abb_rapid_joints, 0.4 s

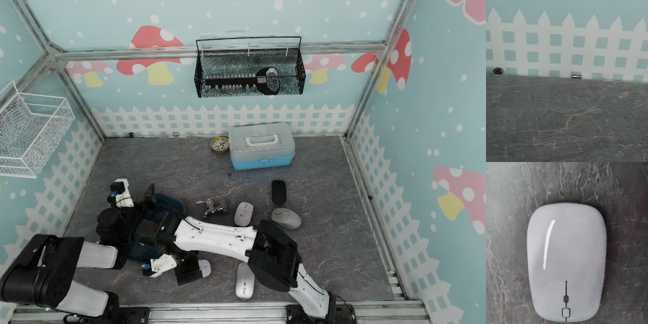R joints 72 122 105 -74 1 -37, 132 83 82, 0 -2 -100, 95 31 -1, 83. L joints -5 88 13 71 -3 -5, 373 279 142, 100 -4 -5, -3 -100 7, 93. Camera -120 -81 888, 63 0 -78, -1 -100 -1
T_ROB_R: MoveAbsJ [71.7,122.2,105.3,-74.2,0.7,-36.6], vmax, fine, tool0;
T_ROB_R: g_MoveTo 82.9;
T_ROB_L: MoveAbsJ [-5.2,87.8,13.1,71.5,-2.8,-4.5], vmax, fine, tool0;
T_ROB_L: g_MoveTo 92.8;

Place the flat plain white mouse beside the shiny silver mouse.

T_ROB_R: MoveAbsJ [71.7,123.6,98.0,-65.6,0.5,-36.8], vmax, fine, tool0;
T_ROB_R: g_MoveTo 83.6;
